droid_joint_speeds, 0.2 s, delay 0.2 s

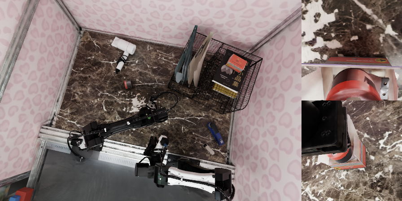R joints 97 64 44 -56 53 104, 111 -95 153, 77 22 -60, -5 -91 -41, 21. L joints -60 120 102 -71 -11 -54, 234 -31 84, 16 8 -98, -8 -99 -10, 49. Camera 159 -73 1068, 17 4 -98, 20 -98 0

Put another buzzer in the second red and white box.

[0.00, 0.00, 0.00, 0.00, 0.00, 0.00, 0.79, 0.00, -0.08, -0.41, 0.30, 0.01, 0.00, 0.94]
